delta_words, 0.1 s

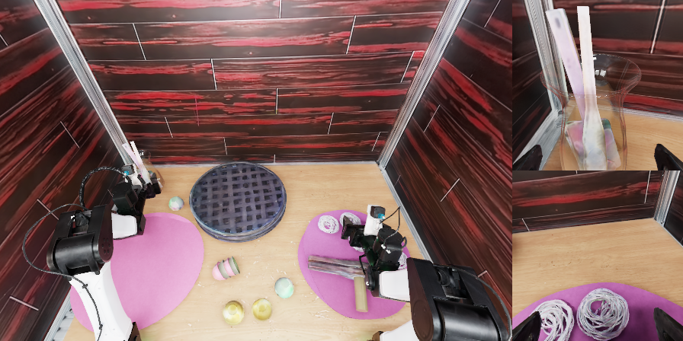R 325 697 446, 3 26 96, 99 9 -6, 94. L -453 664 627, -21 11 97, 98 0 21, 93. Camera 796, -2 71 70, 100 3 0

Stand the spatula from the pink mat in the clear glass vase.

R right 0 L left 4 up 4 near 1 tipaway 1 open 1
